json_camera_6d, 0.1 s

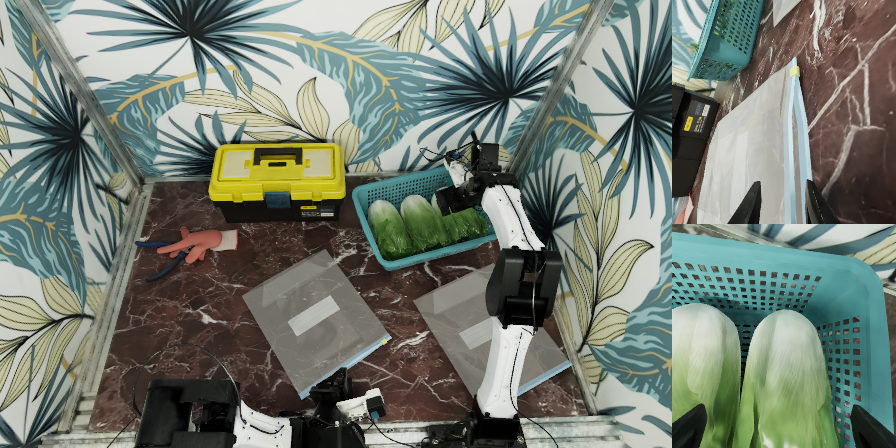R 318 -69 1093, -6 4 100, 94 -33 7, 94. L 20 338 911, 35 -45 82, 34 88 34, 29. Camera 996, 1 -56 -83
{"right": {"position": [0.318, -0.069, 1.093], "rotation": [-0.334, -0.942, 0.021, 0.941, -0.332, 0.066], "gripper": 0.094}, "left": {"position": [0.020, 0.338, 0.911], "rotation": [0.873, -0.156, -0.462, 0.337, 0.878, 0.340], "gripper": 0.029}}

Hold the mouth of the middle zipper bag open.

{"right": {"position": [0.318, -0.069, 1.093], "rotation": [-0.334, -0.942, 0.021, 0.941, -0.332, 0.066], "gripper": 0.094}, "left": {"position": [0.013, 0.339, 0.919], "rotation": [0.874, -0.154, -0.461, 0.334, 0.880, 0.338], "gripper": 0.029}}
